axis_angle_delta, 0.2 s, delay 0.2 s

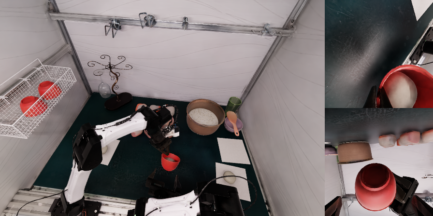R 145 -73 138, 95 -13 -28, 16 98 9, 94. L 251 -68 130, -28 -47 -84, -61 -59 53, 7. Camera -91 -58 804, 69 4 -72, 10 -99 4

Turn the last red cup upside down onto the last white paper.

right gripper: 9.4
left position: -0.2 0.1 0.3; rotation: -0.37 0.93 -0.10 1.3; gripper: 0.0
